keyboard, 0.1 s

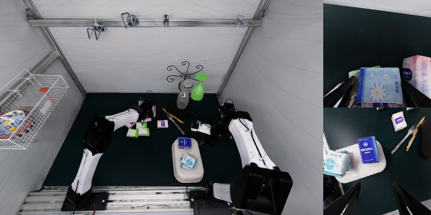R 221 623 313, -38 92 14, 28 -3 96, 70. L -135 751 572, -15 75 65, 98 2 21, 88. Camera 793, 0 77 64, 100 0 0

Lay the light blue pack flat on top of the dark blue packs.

R> d14 f1 i1 e2 L> x31
